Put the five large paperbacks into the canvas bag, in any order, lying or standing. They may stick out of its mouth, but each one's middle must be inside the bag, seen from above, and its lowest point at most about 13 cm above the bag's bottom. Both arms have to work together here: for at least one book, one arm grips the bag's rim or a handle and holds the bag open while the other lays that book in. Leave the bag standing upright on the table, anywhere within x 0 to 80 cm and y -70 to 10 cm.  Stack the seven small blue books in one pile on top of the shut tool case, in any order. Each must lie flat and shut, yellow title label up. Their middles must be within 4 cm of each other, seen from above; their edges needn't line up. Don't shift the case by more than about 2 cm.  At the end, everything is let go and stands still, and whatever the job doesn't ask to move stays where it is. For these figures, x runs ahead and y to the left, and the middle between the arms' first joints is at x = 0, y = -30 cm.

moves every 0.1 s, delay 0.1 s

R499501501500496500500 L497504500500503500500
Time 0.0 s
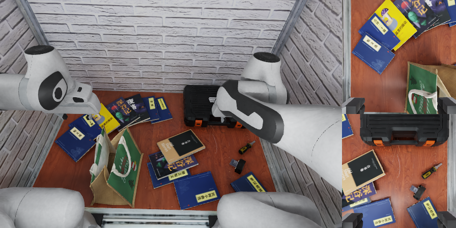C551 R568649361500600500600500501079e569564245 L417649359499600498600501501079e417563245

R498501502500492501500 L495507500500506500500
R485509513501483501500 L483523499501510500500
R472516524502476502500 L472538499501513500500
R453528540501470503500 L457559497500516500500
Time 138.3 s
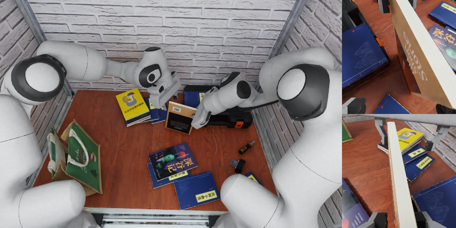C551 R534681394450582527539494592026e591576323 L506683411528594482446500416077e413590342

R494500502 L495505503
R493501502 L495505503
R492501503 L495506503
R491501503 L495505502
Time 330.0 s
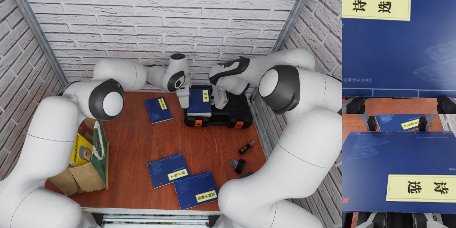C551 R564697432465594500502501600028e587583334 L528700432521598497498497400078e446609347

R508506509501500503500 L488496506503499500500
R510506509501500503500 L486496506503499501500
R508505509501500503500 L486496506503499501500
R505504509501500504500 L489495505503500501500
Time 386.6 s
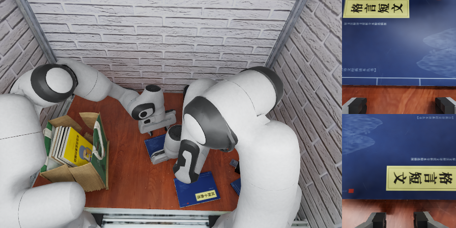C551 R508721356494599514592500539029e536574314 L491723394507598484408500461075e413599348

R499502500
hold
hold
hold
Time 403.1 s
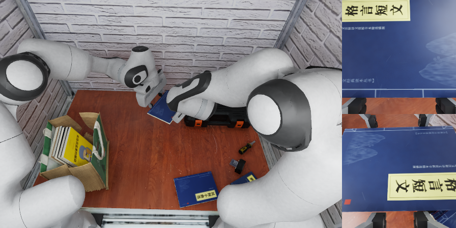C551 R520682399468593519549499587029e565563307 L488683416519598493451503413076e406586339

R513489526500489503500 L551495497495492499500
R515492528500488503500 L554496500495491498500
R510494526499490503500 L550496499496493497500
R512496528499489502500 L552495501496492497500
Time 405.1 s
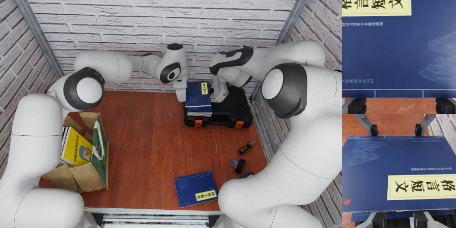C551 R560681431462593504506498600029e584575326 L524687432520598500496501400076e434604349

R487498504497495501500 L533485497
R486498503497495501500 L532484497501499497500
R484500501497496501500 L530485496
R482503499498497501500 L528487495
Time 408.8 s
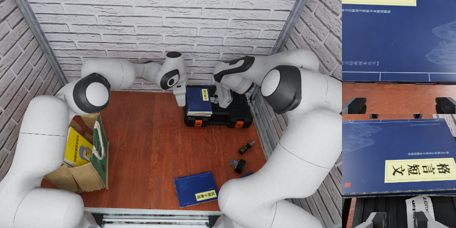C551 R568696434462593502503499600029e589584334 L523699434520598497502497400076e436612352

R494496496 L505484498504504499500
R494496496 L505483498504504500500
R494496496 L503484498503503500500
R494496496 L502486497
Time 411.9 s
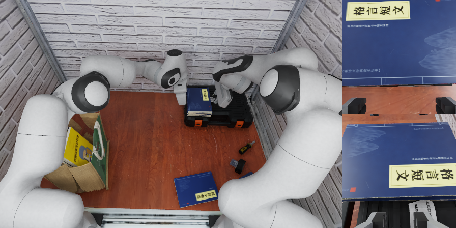C551 R567695433463593500502500600029e587582333 L525695434521598500498500400076e436608350

hold
R500494500 L499493499
R501488500 L498486499
R502469500 L497472497499495501500
R502453499 L494460495498491503500
R495444493498510498500 L490469465496482505500
R487442487497520496500 L487482436494475507500
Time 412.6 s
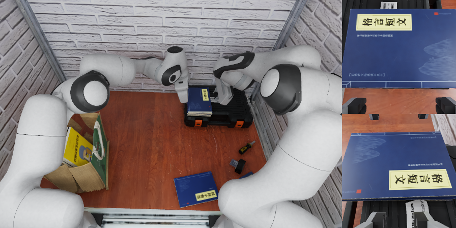C551 R567688433463593502503499600029e585579330 L526689434523597500503500400076e436606349

R476460479495534493500 L484498408493471508500
R466479471494542491500 L479509392494469509500
R465494469495544490500 L473514386495468509496
R467502470495543490500 L467514387496468509500
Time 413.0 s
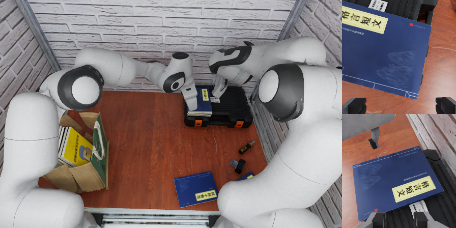C551 R562675431469595508530502595029e579572322 L529688417520598498526493404076e435596344

R477511475496534491500 L465513390496467509500
R485518481497527492500 L466512393496466510500
R494520489498516494500 L472511394497465510500
R500520495498509496500 L478511396497464510500
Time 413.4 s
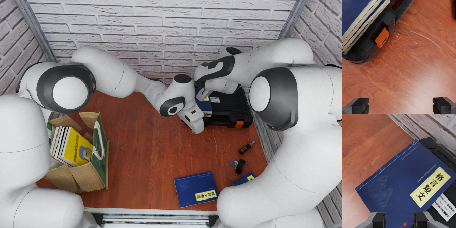C551 R551678423481597515567502574029e571567316 L528694381515599495558487419069e436581332

R503514500499503497500 L484512398497462510500
R503509503 L488513401497461510500
R501507505 L494514405497459510496
R499506505 L499515408497458509500
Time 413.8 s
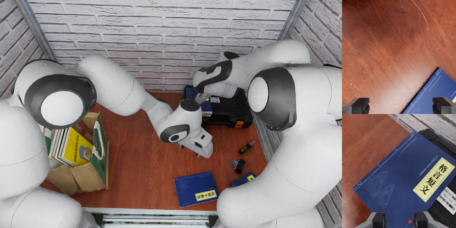C551 R552680421483597515571501570029e570567316 L529698353510599491580487442069e441574322

R499506505 L504516411497457509495
R499506505 L507516413497457509500
R499506505 L509516418496457508500
R498506505 L510517421496458508500
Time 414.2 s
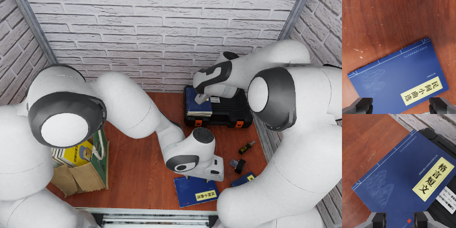C551 R552681421485598515571500571029e570567316 L536704323505599488598493480062e451573313

R499504505 L505527442497467506500
R499502505 L501539461498475505500
R500500504 L495544484499484503500
R500498502 L493544499499490502500
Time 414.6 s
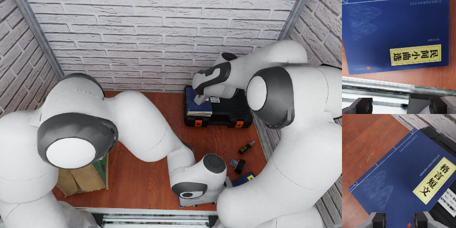C551 R552682421485598515571500571029e571568317 L542708300503599485599499514062e460575306

L493536507500494501500
R500498499 L495528508500496501500
R500499498 L496520507501497500500
R500499498 L496515505
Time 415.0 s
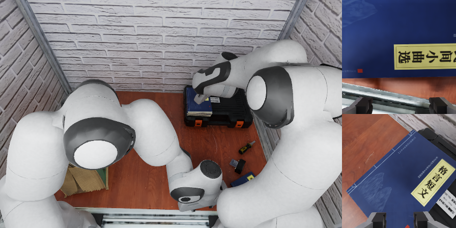C551 R552682422485598515571500571029e571569318 L541719298503598483598501521062e466581308

R501499498 L496510505e506503496
R501499498 L495507504503499501500
R501499498 L495505504
R500499498 L495503504
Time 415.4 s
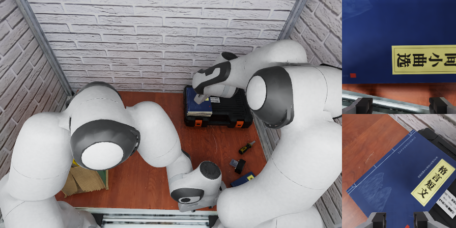C551 R552682422485598515571500571029e571569318 L541722298503599483598500521062e468583308

R500499498 L494503504
R500499498 L494503505
R500499498 L494502504
L495501502
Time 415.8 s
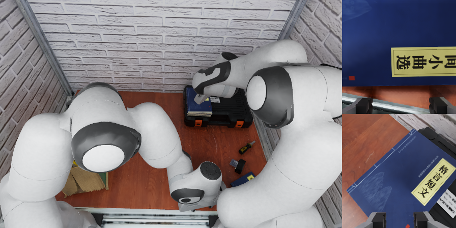C551 R552682422485598515571500571029e571569318 L541722299503599484598501521062e469583308

L496500499
L497500498
L497499498
L497499500
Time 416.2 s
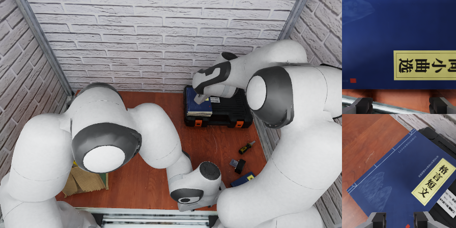C551 R552682422485598514571500571029e571569318 L540723299503599485597501522062e469583307

L498499501
L499498501
L499498501
L500498501
L500498501
L499498501
L499498501
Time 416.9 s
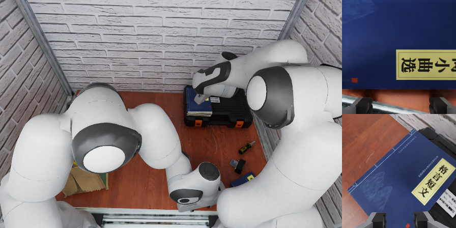C551 R552682422485598514571500571029e571568318 L540723299503599485597501523062e469583307

L499498501
L499498501
L499498501
L499498501
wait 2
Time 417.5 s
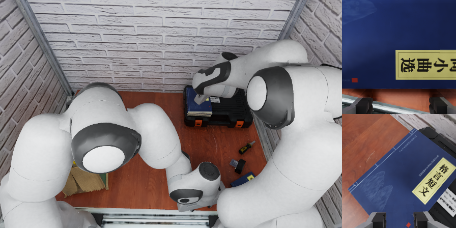C551 R552682422485598514571500571029e571568317 L540723299503599485597501523062e469583307

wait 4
L500502500
L499504500
L499504500
L500504500
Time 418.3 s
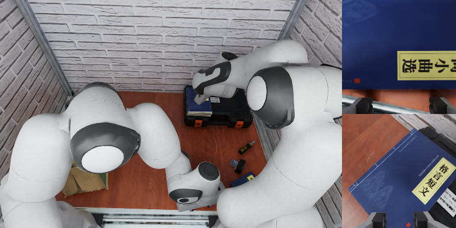C551 R552682422485598514571500571029e571568317 L539723299503599485598501522062e469582307

L501503499
L501503499
L502503499
L502503499
L502503499
L502503499
L502503499
L502503499
L501503499
L501503499
L501503499
L501503499
L501502499
L501501500
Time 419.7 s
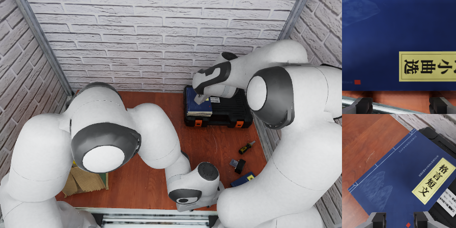C551 R552682422485598515571500571029e571568317 L539723299503599485597501522062e469583307

L502500500
hold
L502500500
L502500500
L502500501
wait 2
L500500503
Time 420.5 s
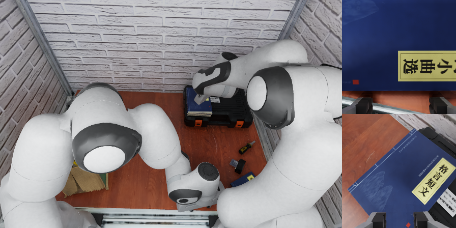C551 R552682422485598515571500571029e571568317 L539724299503599485597500522062e469583307

L498500506
L497500510
L496500513500499500500
L496500517499498500500
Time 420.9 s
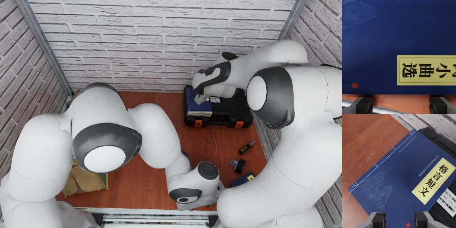C551 R552682422485598515571500571029e571568317 L539724301503599485597500523062e469583308

L495500519499498500500
L494499522499497500500
L493500522499497500500
L493500522499497500500
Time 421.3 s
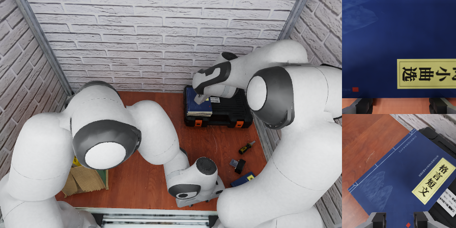C551 R552682422485598515571500571029e571568317 L539724305504599486596500527062e468583309

L493499522499497500500
L493499521499497500500
L493499521499497500500
L492499521499497500500
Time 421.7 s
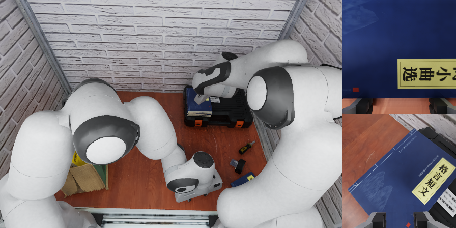C551 R552682422485598515571500571029e571568317 L537724310504599486595500530062e467583311

L492499521498496500500
L491499521498496500500
L491499521498496500500
L491499521498496500500
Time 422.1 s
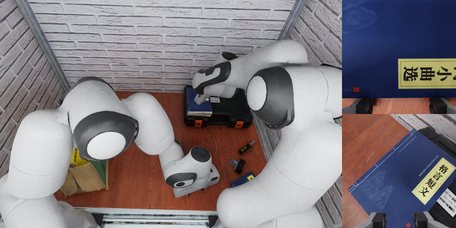C551 R552682422485598515571500571029e571568317 L536724317505599487594500535062e465583313

L491498520498496500500
L491498519498496499500
L491498519498496499500
L491498519498496499500
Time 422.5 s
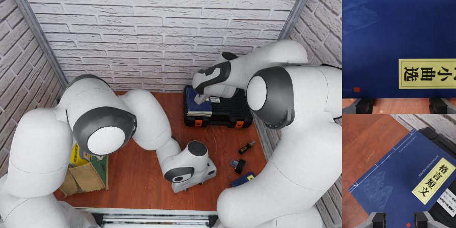C551 R552682422485598515571500571029e571568317 L534724323505599487592500539062e463583315

L490498519498496499500
L490498518498496499500
L491498516498497499500
L492498514498497499500
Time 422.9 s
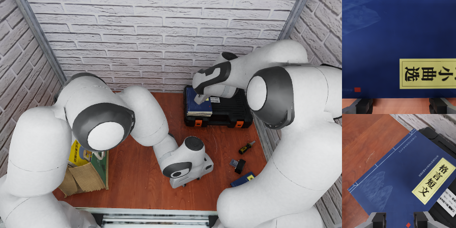C551 R552682422485598515571500571029e571568317 L532724328506599488590500543062e462583317

L494498510
L494498509
L494497508498498499500
L494497510498498499500
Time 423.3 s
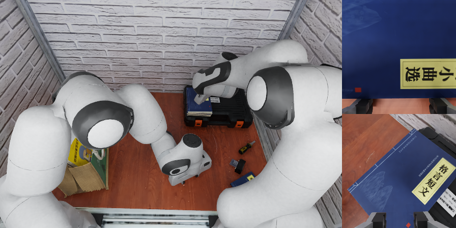C551 R552682422485598515571500571029e571568317 L530724331506599488589500545062e461583318

L493497510498498499500
L494497508
L495498506
L496498503
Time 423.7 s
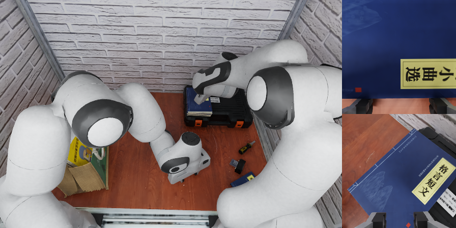C551 R552682422485598515571500571029e571568317 L530724333507599488588500547062e460583319

L497498502
L497497502
L497497502
L497497501
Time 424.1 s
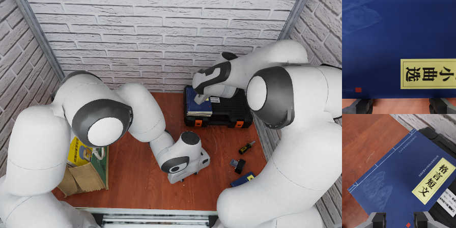C551 R552682422485598515571500571029e571568317 L529724333507599488588500547062e460583319

L497497501
L498497499
L499497498
L499498497
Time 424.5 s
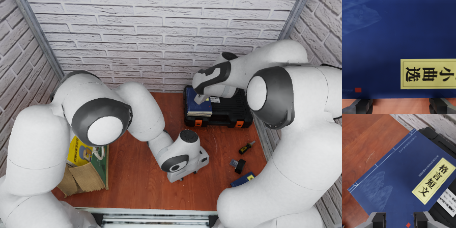C551 R552682422485598515571500571029e571568317 L529724334508599487588500547062e460583319

L499498496
L498498497
L498498497
L498499499
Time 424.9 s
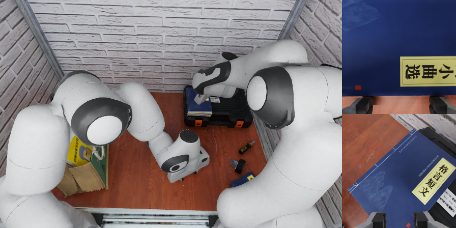C551 R552682422485598515571500571029e571568317 L529724334508599486588500547062e460583320

L498498500
L498498500
L499498500
L499498500
L499498500
hold
L497499505500498501500
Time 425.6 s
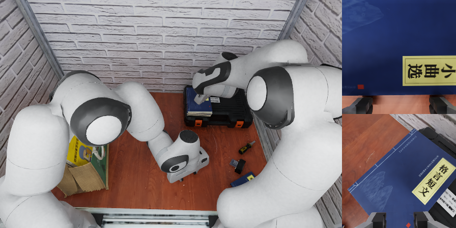C551 R552682422485598515571500571029e571568317 L529724333508599486588500547062e459583319

L495500511500497501500
L492500515500496501500
L491501518500495501500
L490501519500495501500
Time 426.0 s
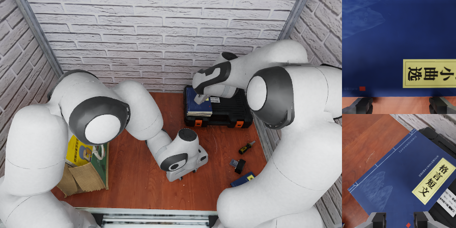C551 R552682422485598515571500571029e571568317 L527723336508599486587500549062e458582320

L489501520500495501500
L489501520500495501500
L489501520500496501500
L488502519500496501500
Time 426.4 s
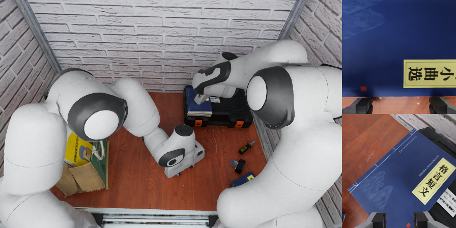C551 R552682422485598515571500571029e571568317 L525723340509599487585500553062e457582321

L488502519500496501500
L488502519500496501500
L488503519500496501500
L487502519500496501500
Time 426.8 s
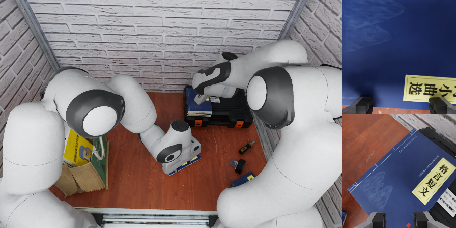C551 R552682422485598515571500571029e571568318 L522722346510599487582500558062e454582323

L487502519500496501500
L487502519500497501500
L487502518500497501500
L488502518500496501500
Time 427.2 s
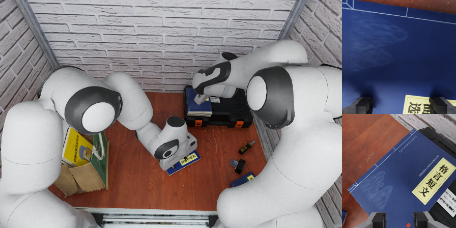C551 R552682422485598515571500571029e571568318 L519722350510599487579500561062e452582324

L488502518500496501500
L487502518500496501500
L487502518500496501500
L487502518500496501500
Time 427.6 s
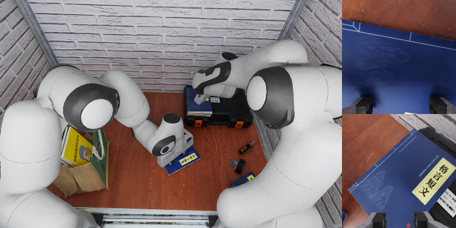C551 R552682422485598515571500571029e571568318 L515722355511599488576500565062e450582326

L487502517500497501500
L491502513
L492502512500498501500
L493502510
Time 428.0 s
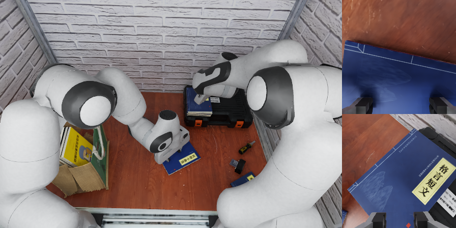C551 R552682422485598515571500571029e571568318 L512723359511599488573500568062e448582327

L493502510500498501500
L494502510
L493502510500498501500
L493502510
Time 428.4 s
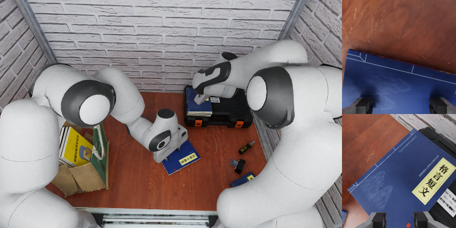C551 R552682422485598515571500571029e571568318 L510723361512599488572500570062e447582328

L493502510
L495502508
L497502506
L498502504
